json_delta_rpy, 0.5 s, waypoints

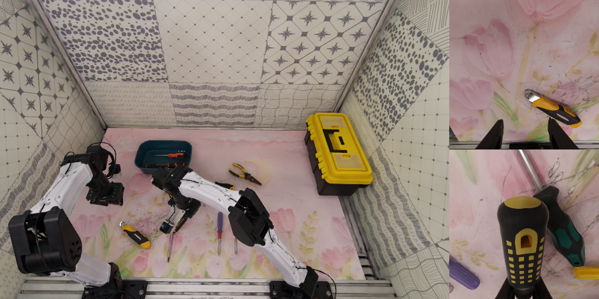R 248 88 59, -1 -3 -100, 53 85 -3, 19. L 262 351 113, -1 0 -100, -2 -100 0, 49. Camera -119 -42 902, 63 -1 -78, 0 -100 1

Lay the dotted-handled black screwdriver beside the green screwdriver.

{"right": {"position": {"x": -12.0, "y": 1.4, "z": 2.9}, "rotation": {"roll": 0.7, "pitch": -0.8, "yaw": -48.9}, "grip": 0.05}, "left": {"position": {"x": 0.2, "y": 0.0, "z": 0.0}}}
